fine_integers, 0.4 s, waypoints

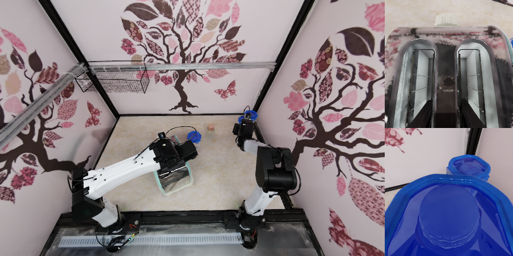R 492 -395 138, 83 -33 -45, -36 -93 1, 68. L 250 63 221, 57 26 -78, 38 -92 -2, 36. Camera -58 -58 796, 64 0 -77, -2 -100 -1
49190,-39452,13773,24781,-4585,15194,6827,25001,6301,22092,-27781,-5364,-9688,3611

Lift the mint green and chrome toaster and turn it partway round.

51616,-37068,14481,24789,-4674,15099,6312,24801,7622,22040,-28747,-3823,-10047,0
